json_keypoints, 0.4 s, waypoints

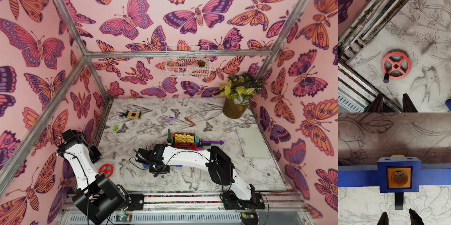R 145 119 64, 11 0 -99, -1 -100 0, 24. L 159 454 151, 12 12 -99, 71 -71 -1, 28. Camera -120 61 885, 63 1 -78, -1 -100 -2
{"right": {"points": [131.7, 118.4, 183.1, 145.4, 140.5, 63.9, 144.9, 96.5, 63.8]}, "left": {"points": [145.5, 439.2, 269.2, 176.3, 437.2, 150.8, 142.4, 470.9, 151.1]}}

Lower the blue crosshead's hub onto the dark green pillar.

{"right": {"points": [127.2, 101.0, 206.8, 142.9, 138.7, 91.7, 156.8, 95.5, 88.4]}, "left": {"points": [145.9, 440.5, 270.1, 176.5, 437.5, 151.7, 143.4, 470.9, 151.7]}}
